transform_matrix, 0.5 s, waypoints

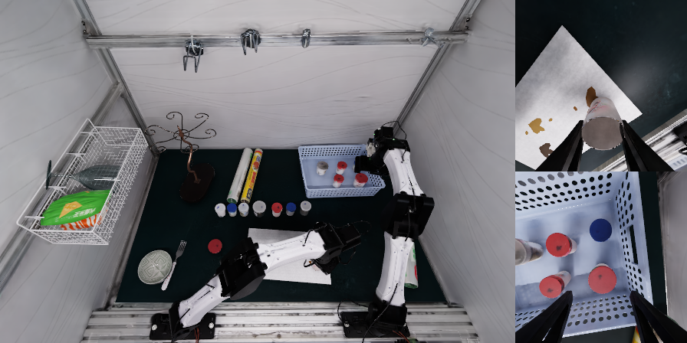R 539 -396 110, 33 -6 -94, -17 -99 0, 76. L 186 -152 54, 11 -12 -99, -74 -67 0, 49. Camera -83 62 905, 62 0 -78, -1 -100 -1
right matrix: 0.931 -0.167 0.326 0.539 -0.157 -0.986 -0.056 -0.396 0.330 0.001 -0.944 0.110; gripper: 0.076
left matrix: 0.660 -0.743 0.108 0.186 -0.734 -0.669 -0.115 -0.152 0.158 -0.003 -0.987 0.054; gripper: 0.049

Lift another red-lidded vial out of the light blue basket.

right matrix: 0.950 -0.167 0.264 0.541 -0.162 -0.986 -0.043 -0.398 0.267 -0.002 -0.964 0.062
left matrix: 0.661 -0.743 0.105 0.186 -0.733 -0.669 -0.123 -0.152 0.161 0.005 -0.987 0.053; gripper: 0.082
